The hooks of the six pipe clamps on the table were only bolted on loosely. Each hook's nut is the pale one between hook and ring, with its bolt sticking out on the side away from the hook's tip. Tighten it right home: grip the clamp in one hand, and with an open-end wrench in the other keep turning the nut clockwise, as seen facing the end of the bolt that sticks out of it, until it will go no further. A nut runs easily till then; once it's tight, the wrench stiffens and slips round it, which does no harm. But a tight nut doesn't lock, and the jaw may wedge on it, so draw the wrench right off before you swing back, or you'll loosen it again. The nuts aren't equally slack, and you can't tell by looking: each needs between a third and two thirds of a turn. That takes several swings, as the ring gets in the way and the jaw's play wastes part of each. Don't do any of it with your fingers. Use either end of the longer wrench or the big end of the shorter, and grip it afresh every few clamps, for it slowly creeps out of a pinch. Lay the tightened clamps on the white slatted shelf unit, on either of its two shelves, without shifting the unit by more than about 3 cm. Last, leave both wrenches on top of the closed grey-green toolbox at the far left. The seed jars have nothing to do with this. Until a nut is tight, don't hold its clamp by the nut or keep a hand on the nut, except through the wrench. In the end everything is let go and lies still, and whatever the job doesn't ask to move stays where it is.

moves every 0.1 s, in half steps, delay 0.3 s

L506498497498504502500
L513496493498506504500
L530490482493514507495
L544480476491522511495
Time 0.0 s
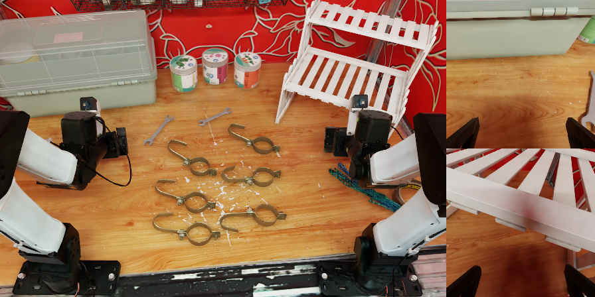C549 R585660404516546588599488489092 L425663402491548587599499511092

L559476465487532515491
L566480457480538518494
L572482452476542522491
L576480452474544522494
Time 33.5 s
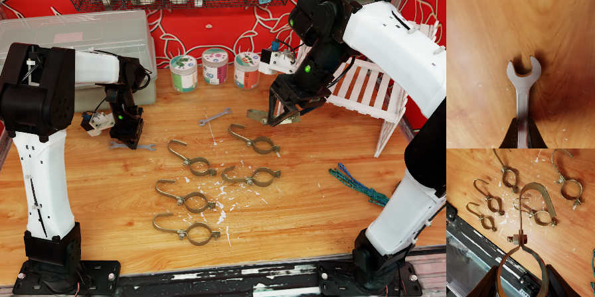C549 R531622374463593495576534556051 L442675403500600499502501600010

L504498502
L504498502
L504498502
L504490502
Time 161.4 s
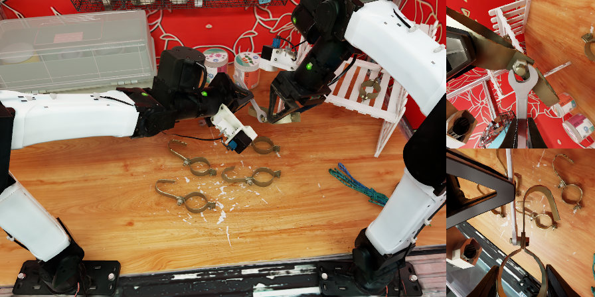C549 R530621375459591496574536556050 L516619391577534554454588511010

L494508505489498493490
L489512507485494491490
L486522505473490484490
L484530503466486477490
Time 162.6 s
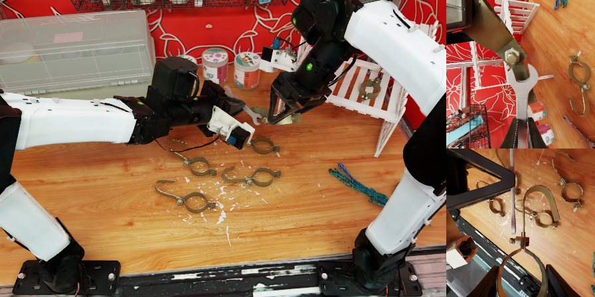C549 R531622375460592495575536556050 L513627390577536552473593476010

L497518492464482471490
L499518490468482473490
L497518492470484477490
L497522490470484477490
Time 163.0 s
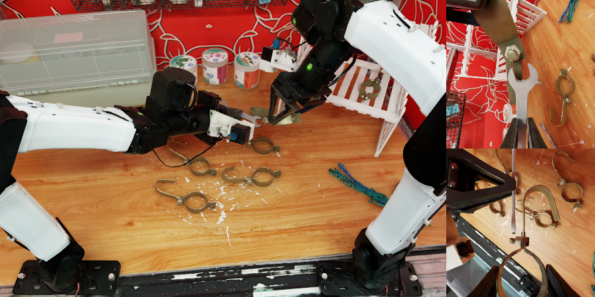C549 R531622375460592495575536556050 L512631389578536552490588454010

L495518494475486482490
L497518494475486482490
L499518492476486480490
L499518492477486482490
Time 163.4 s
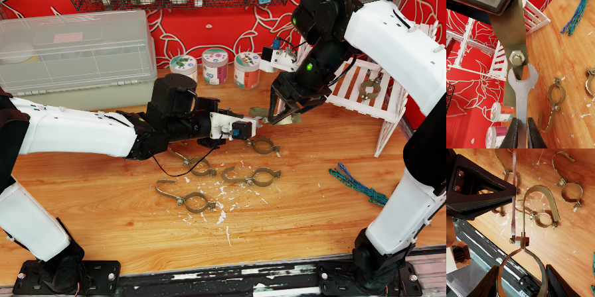C549 R531622375460592495575536556050 L513632387578535552500583444010

L498518496481488486490
L498516500487490491490
L496514504491492493490
L496516504492494495490
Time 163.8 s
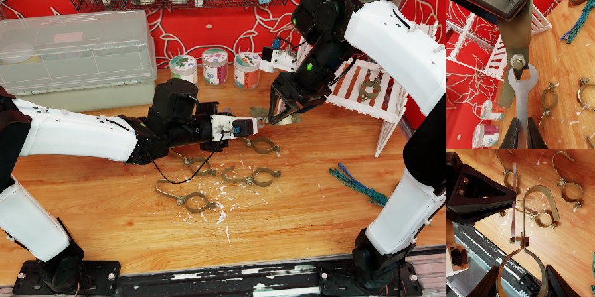C549 R531622375460592495575536556050 L513633385578535552510575435010

L494516503494496496490
L494516503496496498490
L494516503
L496518502
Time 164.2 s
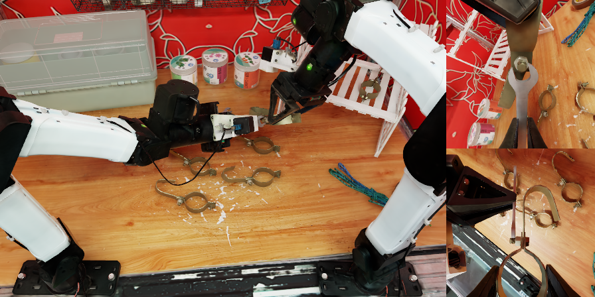C549 R531622375460592495575536556050 L514633385578534553513573433010

L496516502
L498512502
L500510502
L500508502
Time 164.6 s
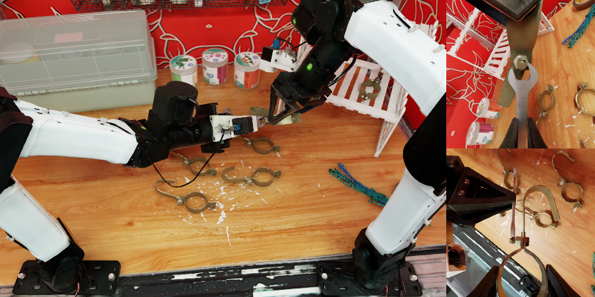C549 R531622375460592495575536556050 L513634385578534553515572433010

L500506500
hold
hold
hold
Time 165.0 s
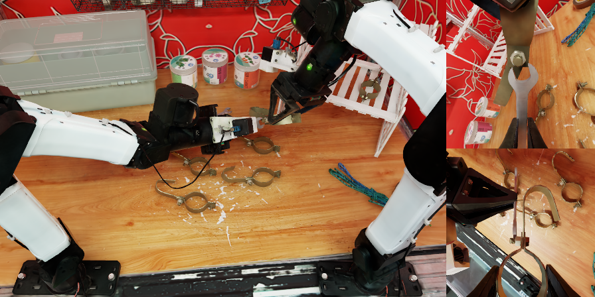C549 R531622375460592495575536556050 L513635385578534553515572432010

L502502502498500500490
L504502502496500498490
L506498502498500500490
L508490499502502500490
L508484499
L508484501
L508482503498498496490
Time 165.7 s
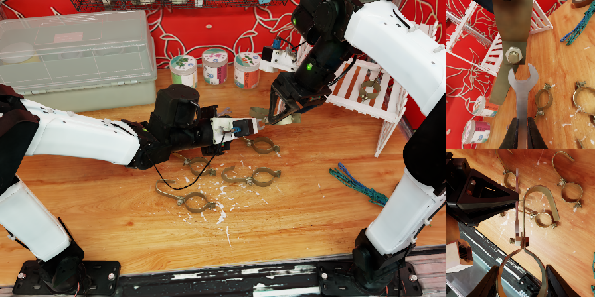C549 R531622375460592495575536556050 L513636385577535553515571431010

L508482503493496493490
L508482503489494491490
L508482503487494489490
L508482503498500496490
L508482503510504505490
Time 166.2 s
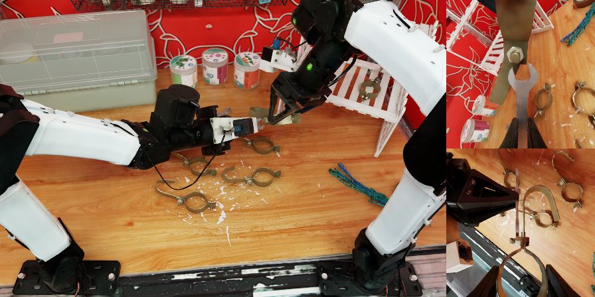C549 R531622375460592495575536556050 L513636385577535553516570431010

L506482502517508509490
L506484502523510514490
L508482503511506507490
L508482503500500498490
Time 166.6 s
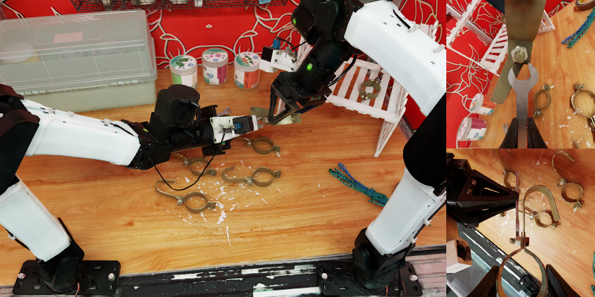C549 R531622375460592495575536556050 L513636385577535554518568429010

L508480503491496491490
L508480503485494487490
L510480501495498494490
L510478499504502500491
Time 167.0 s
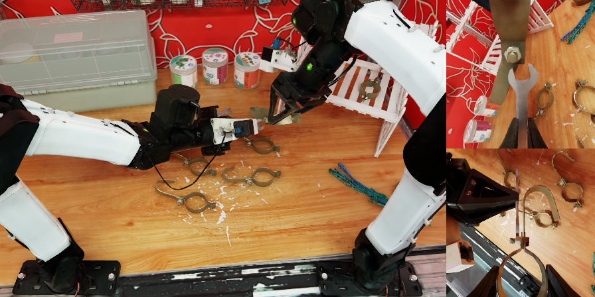C549 R531622375460592495575536556050 L513636385577535554515571432010

L510478499508504503490
L510478501508504503490
L508478503506502502490
L508478503
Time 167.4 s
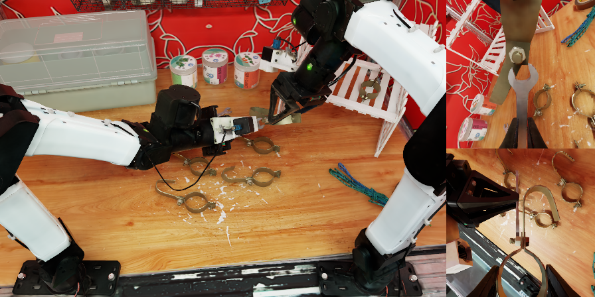C549 R531622375460592495575536556050 L514636385577535554518569429010

L508480503
L508480503
L506482502
L502490500
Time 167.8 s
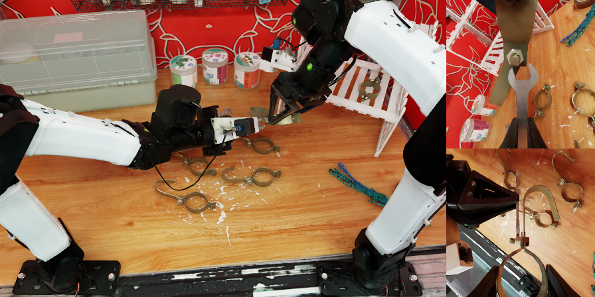C549 R531622375460592495575536556050 L514636385577535554517570430010

L500492500
L500492500
L500492500
L500492500
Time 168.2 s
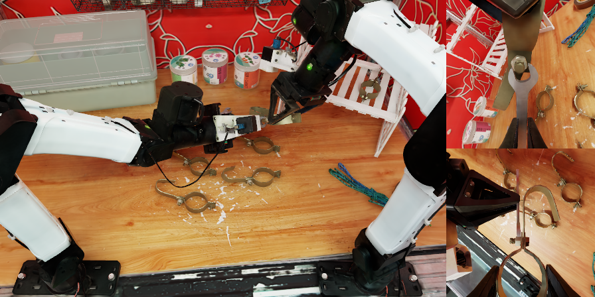C549 R531622375460592495575535556050 L515635385577536553516570431010

L500492500
L500492500
L500492500
L500494500
L500494500
L500496502
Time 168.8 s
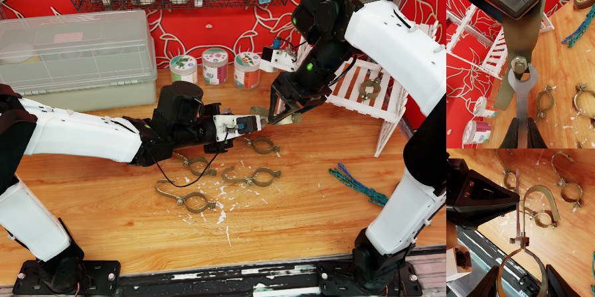C549 R531622375460592495575535556050 L515634385577536553515571431010

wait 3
L502498498495498494490
L506498495491496491490
L509496491487494489490
L509494491485494487490
L506494495493496491490
L502494500500500498490
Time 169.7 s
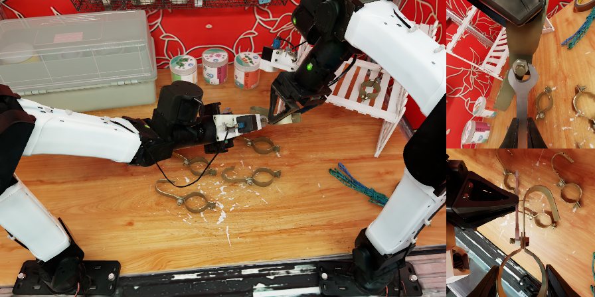C549 R531622375460592495575535556050 L515634385577535553517569430010

L502492504510504505490
L499490508517508511490
L499486512529512518490
L501482512536516523490
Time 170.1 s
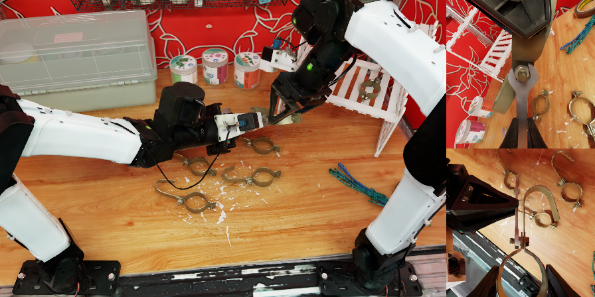C549 R531622375460592495575535556050 L516634384577535553520566428010

L501478512542520528490
L501478512546522528490
L501476510546522530490
L503476508546524530490
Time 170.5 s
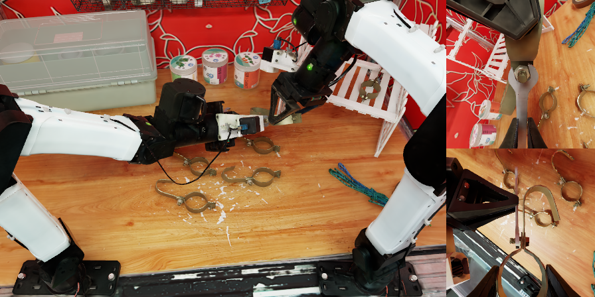C549 R531622374461592495575536556050 L516632385577536554510576436010

L503476506546524530490
L506476504546524530490
L506476502546524530490
L508476501546524532490
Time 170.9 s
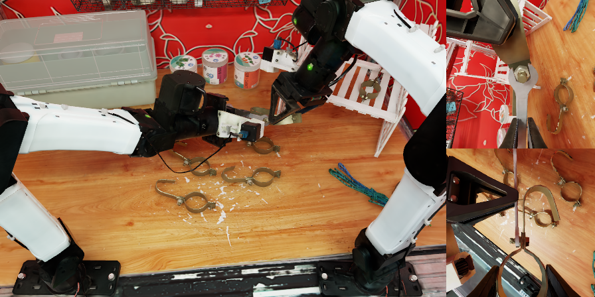C549 R531622374460592495575535556050 L516629387576535554493588453010

L508476499546524532490
L508476497546524532490
L510478495546524532490
L510478495546524532490
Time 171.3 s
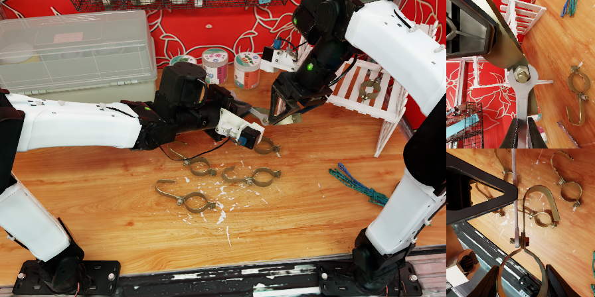C549 R531622375460592495575535556050 L516625389576535555475594475010

L510480495544522530490
L508484495542522530490
L506490495528516520490
L502498498515510513490
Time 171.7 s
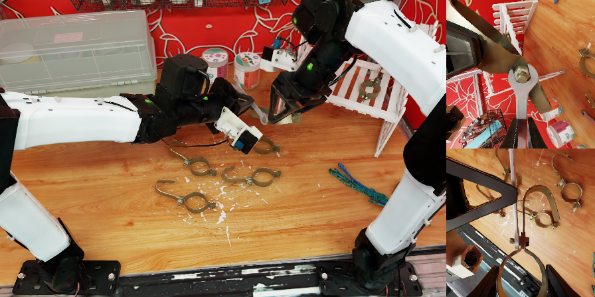C549 R531621375460591495575536556050 L517622389576534555460592498010

L496508502496502500490
L492514505483498493490
R502502498 L491514507481498490490
L489514511483498491490
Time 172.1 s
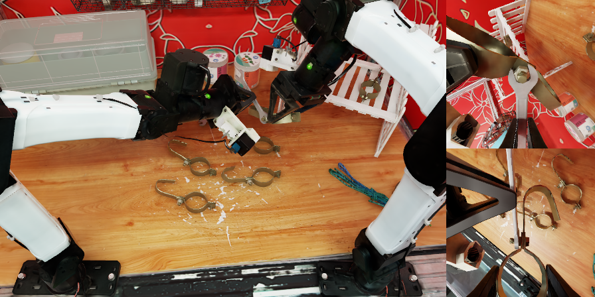C549 R530621375459591496575536556050 L518619390577534555453587513010

L487512515489498493490
L485510517492500495490
L487508517494500496490
L489508515494502498490
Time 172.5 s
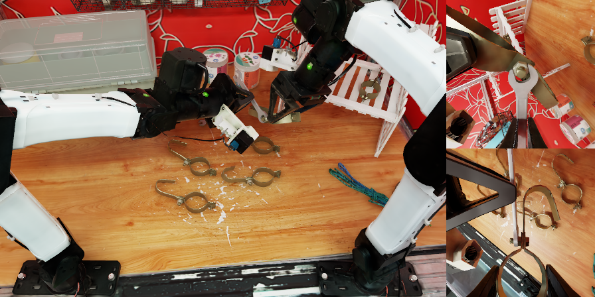C549 R530621375459591496575536556050 L517620390577534554455589508010

L494510505494502498490
L498510502494504498490
L496514498489500493490
L492520497483498491490
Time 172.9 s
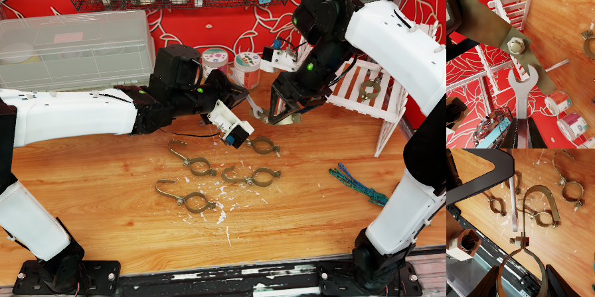C549 R531621374460591494575536556050 L514620393576534555456589506010

L490528497473492484490
L487540493464490479490
L487550487456486474490
L487556485452486472491
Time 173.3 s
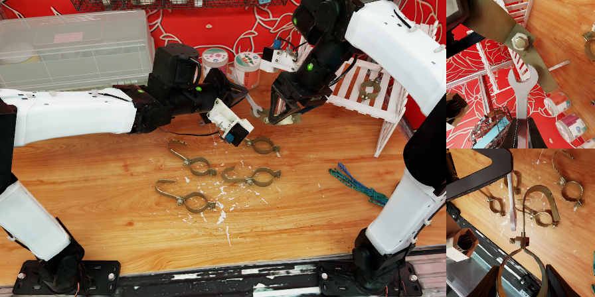C549 R531622374460592495575536556050 L514619394577534554458591504010

L489554483450484470491
L491550483450484468490
L495546482451482466490
L498546478449482466490
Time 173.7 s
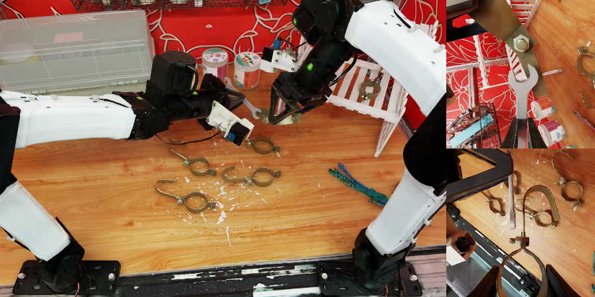C549 R531622374460592495575536556050 L512624393577534554470594484010

L498544476449482466490
L498544476450482468490
L500538480462486477490
L499534482466488479490
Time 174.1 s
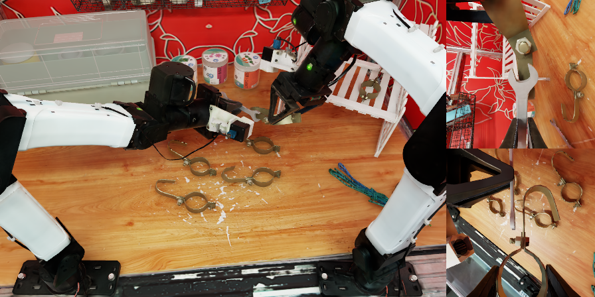C549 R531622375460592495575536556050 L511628392577534554485592464010

L499532484467488481490
L497538482467488483490
L497536484473490488490
L499536482473490488490
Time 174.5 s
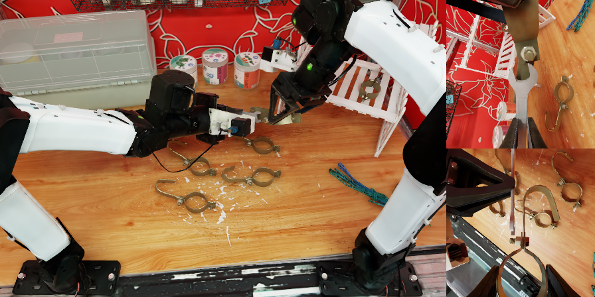C549 R531622375460592495575536556050 L512630389578533554502584446010

L499536482473490486490
L501536482475492488490
L501534484479494492490
L501532486484496495490
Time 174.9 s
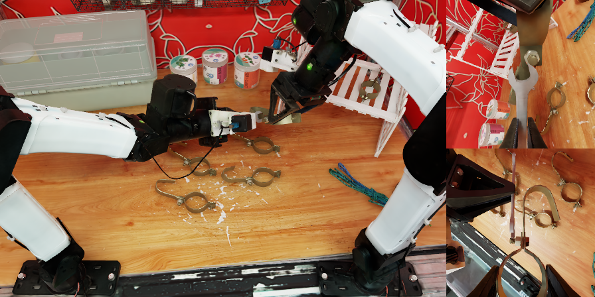C549 R531622375460592495575536556050 L513632388578533554511577437010

L501532488488498499490
L501532488492500501490
L499532488492502501490
L499532490494502503490
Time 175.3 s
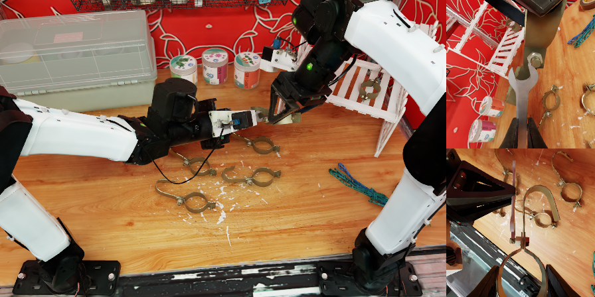C549 R531622375460592495575536556050 L513632387577532555518572433010

L499532490494502503490
L501526492496504504490
L502520494
L502512498
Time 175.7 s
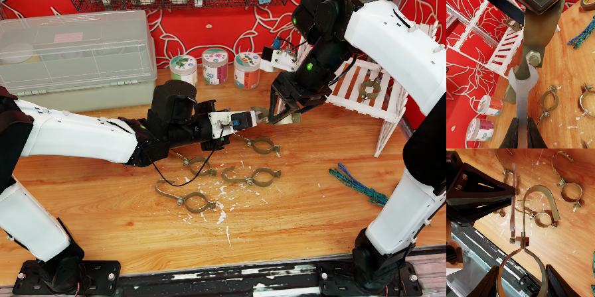C549 R531622375460592495575536556050 L513633386577532555519571432010

L500504502
hold
hold
hold
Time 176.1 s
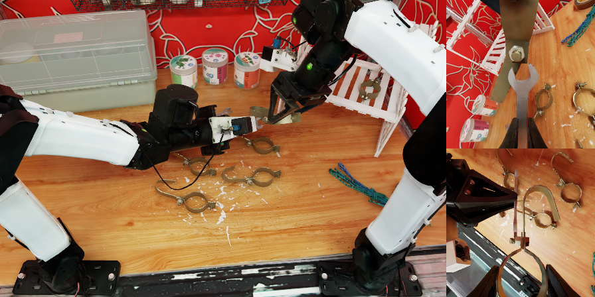C549 R531622375460592495575536556050 L513636385577534553517569430010

hold
L502500500498498500490
L506500500496496498490
L508496501498498500490
L508490501
L508484503
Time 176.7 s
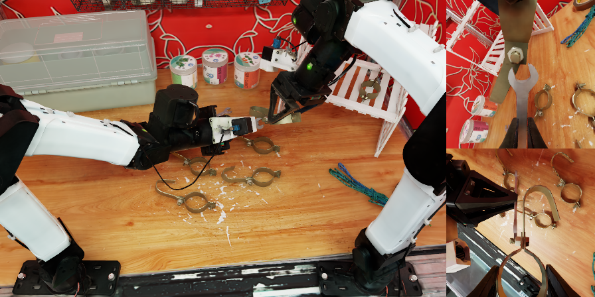C549 R531622375460592495575536556050 L513636385578534553517569430010

L506482504
L503482506496494496490
L503482508493492493490
L503482506487490491490
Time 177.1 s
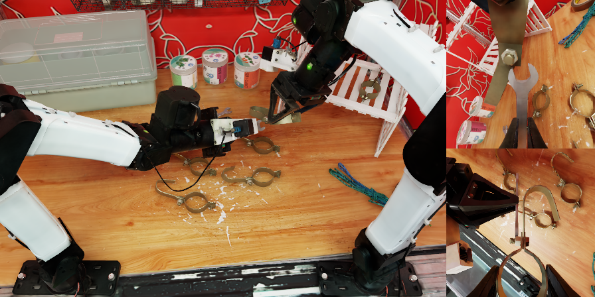C549 R531622375460592495575536556050 L514637384578535552516569429010

L503482506485490489490
L503482506496494496490
L503482506508500505490
L502484506517504511490
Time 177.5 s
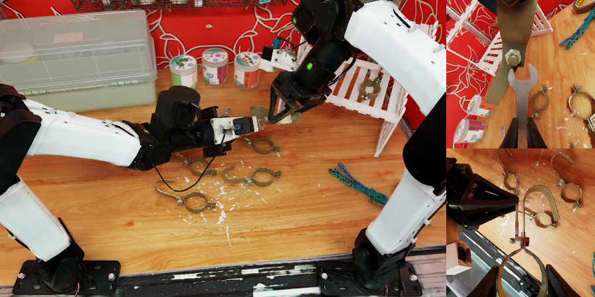C549 R531622375460592495575536556050 L514637384578535552519566427010

L502484506523506514490
L502484506511502507490
L503482506498496498490
L503482506489492491490
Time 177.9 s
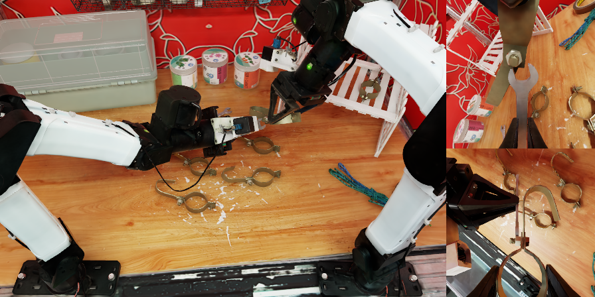C549 R531622375460592495575536556050 L514637384578535552518567428010

L503482506483490487490
L504482504493494493491
L506480504504498500490
L506480504508500503490
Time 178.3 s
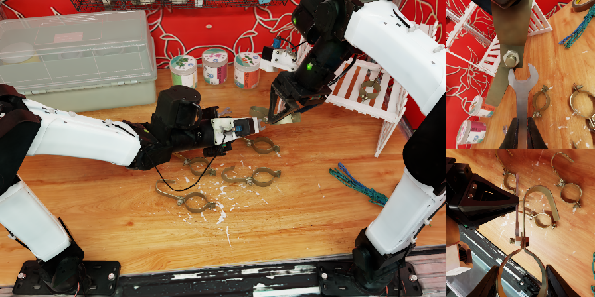C549 R531622375460592495575536556050 L514637384578535552518567428010

L506480504506500502490
L503480506
L503480506
L502482506
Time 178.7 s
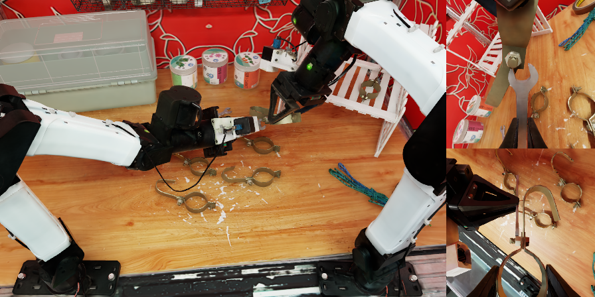C549 R531622375460592495575536556050 L514637384578535552519566427010

L502482506
L502482506
L502486504
L500490502
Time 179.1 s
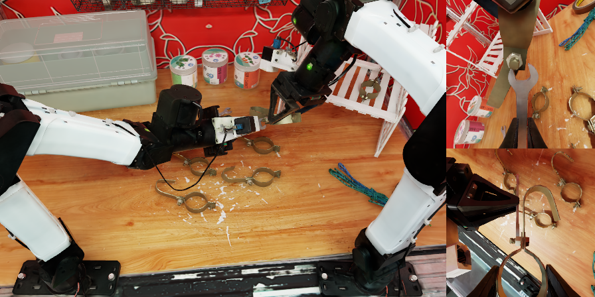C549 R531622375460592495575536556050 L515636384578535552518567428010

L498492500
L498492500
L498494500
L500494500
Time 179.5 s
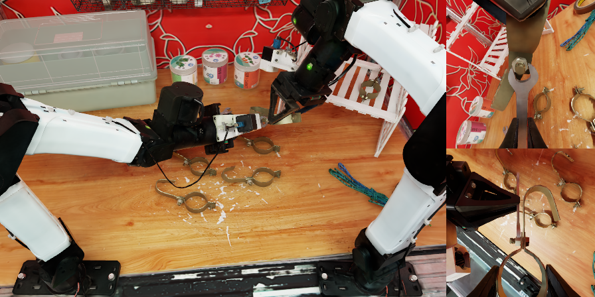C549 R531622375460592495575536556050 L515635385577536552518567428010

L500494500
L500494500
L500494500
hold
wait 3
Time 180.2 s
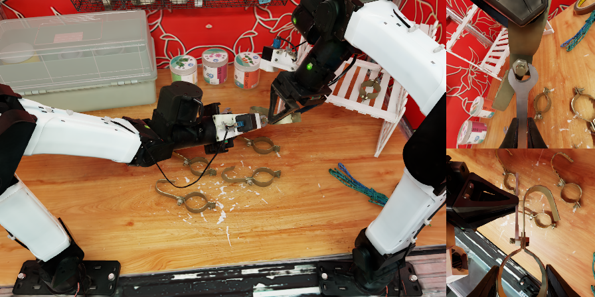C549 R531622375460592495575536556050 L515634385578535552518567428010

L502498498498498498490
L504498496494496496490
L506496495491494493490
L509496493487494491490
L506494497493496493490
L504496500498498498490
L502494504506502504490
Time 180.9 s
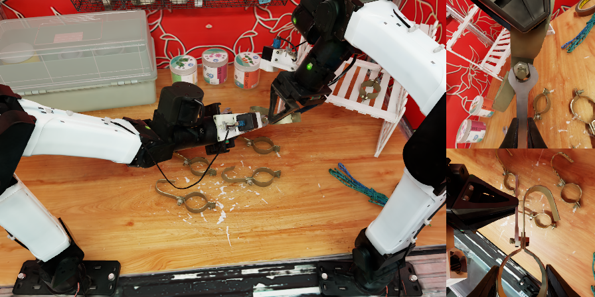C549 R531622375460592495575536556050 L515634384577535553520566427010

L502492506511504507490
L499488508521510514490
L499484512529512518490
L501482512536516523490
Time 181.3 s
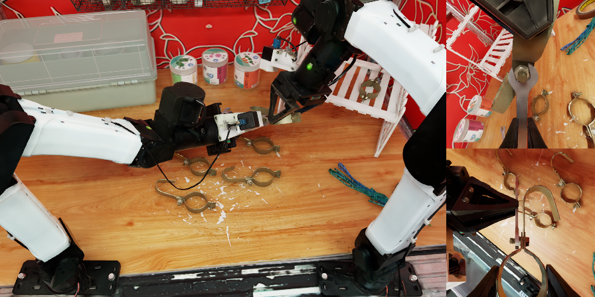C549 R531622375460592495575536556050 L516634384577535553521565427010

L501480512540518525490
L501478512542520526490
L501476510542522528490
L503480508536520523490
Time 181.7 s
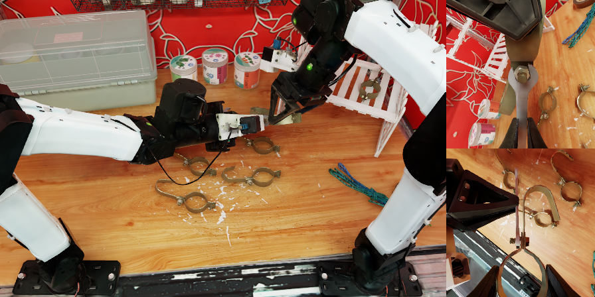C549 R531622375461592495575535556050 L516632385576536554511575435010

L503482506529516518490
L504488500521514514490
R502500494 L506492497515512509490
R502500494 L506494495511512507490
